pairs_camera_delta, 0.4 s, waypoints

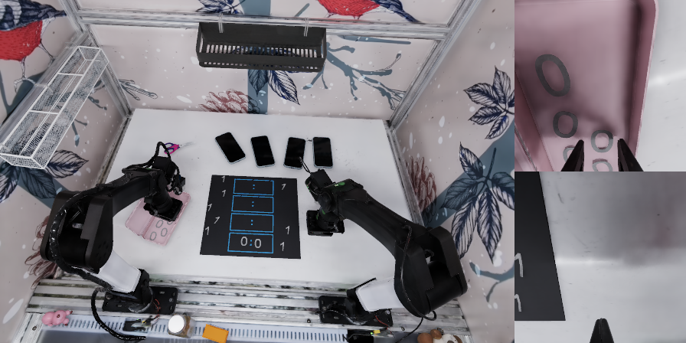R 192 189 847, -2 56 83, 100 4 0, 0. L -291 150 909, -3 55 84, 94 30 -16, 27. Camera 872, 2 -55 -83

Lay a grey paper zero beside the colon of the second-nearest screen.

R: position x=+0 y=+0 z=+0 rotation rx=+0.0 ry=+0.0 rz=-0.1 | L: position x=-2 y=+12 z=+8 rotation rx=-0.4 ry=-0.1 rz=+0.1 grip=-1
